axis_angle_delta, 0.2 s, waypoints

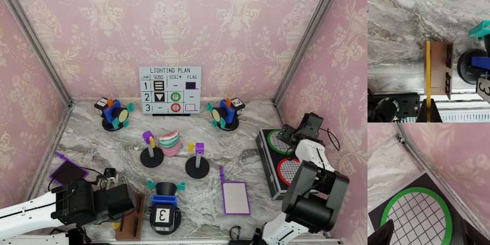R 391 -506 138, 61 -31 -73, -57 -81 -12, 87. L 104 174 167, 34 0 -94, -2 -100 -1, 4. Camera -127 -39 879, 63 -1 -77, -1 -100 1

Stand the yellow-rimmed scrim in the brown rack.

right gripper: 8.7
left position: 0.0 -0.3 -0.3; rotation: -0.08 -0.02 -1.00 1.0; gripper: 0.0
